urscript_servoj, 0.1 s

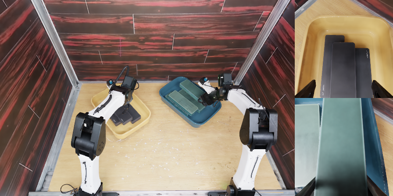R joints -2 118 93 -34 -19 -32, 514 -265 106, 50 32 -81, 57 -82 3, 68. L joints -19 114 94 -46 -32 -51, 471 238 140, 50 40 -77, 62 -78 0, 86. Camera -123 70 896, 63 0 -78, -1 -100 0
servoj([-0.0343, 2.0520, 1.6261, -0.5900, -0.3380, -0.5583]) # right
rq_move(71) # right
servoj([-0.3370, 1.9834, 1.6400, -0.8000, -0.5605, -0.8817]) # left
rq_move(24) # left

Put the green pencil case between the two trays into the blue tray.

servoj([-0.0620, 2.0817, 1.6845, -0.6249, -0.4519, -0.6295]) # right
rq_move(105) # right
rq_move(23) # left
